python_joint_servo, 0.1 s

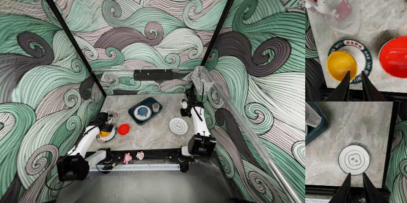R joints -11 81 78 -69 -5 -16, 298 -344 206, 32 3 -95, 9 -100 0, 28. L joints 2 61 43 -54 -9 12, 217 332 110, 30 14 -94, -13 -97 -19, 28. Camera -135 -70 894, 65 0 -76, -1 -100 -1
right.servo_j([-0.200, 1.422, 1.369, -1.205, -0.093, -0.275])
right.gripper.move(0.028)
left.servo_j([0.043, 1.067, 0.748, -0.939, -0.150, 0.217])
left.gripper.move(0.028)

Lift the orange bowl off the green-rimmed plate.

left.servo_j([0.045, 1.159, 0.843, -0.983, 0.022, 0.348])
